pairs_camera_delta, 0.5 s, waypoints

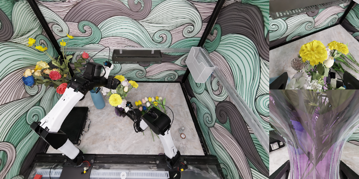R -114 121 901, -73 -54 41, 68 -56 48, 80. L -139 -60 730, 45 -14 88, 87 31 -39, 94. Camera 886, 0 -66 -75

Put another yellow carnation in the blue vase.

R: position x=+0 y=+0 z=+0 rotation rx=+0.0 ry=+0.0 rz=+0.1 grip=-20 | L: position x=+26 y=-16 z=+51 rotation rx=+1.2 ry=+0.5 rz=-1.1 grip=+1
